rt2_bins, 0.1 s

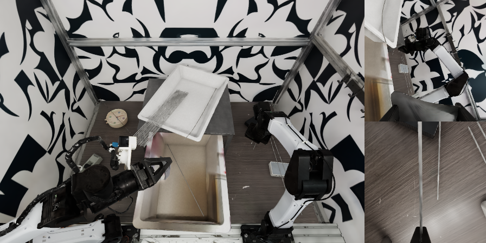R 393 -312 120, 26 -10 -96, -54 -84 -5, 2. L 126 93 409, 57 -81 -17, -26 -37 89, 61. Camera -106 48 903, 61 -1 -79, 0 -100 1

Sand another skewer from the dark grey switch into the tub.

0 117 129 143 127 124 136 255 128 128 128 128 128 128 95
